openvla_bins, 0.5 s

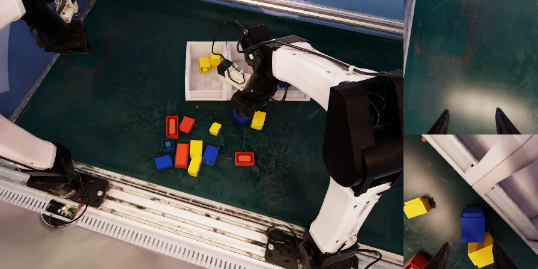R 120 -73 739, -11 33 94, 70 -64 31, 48. L -328 -224 719, 3 12 99, 100 2 -3, 52. Camera 699, -1 -44 -90

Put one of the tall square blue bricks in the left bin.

129 138 143 126 128 128 126 128 128 128 128 128 128 136
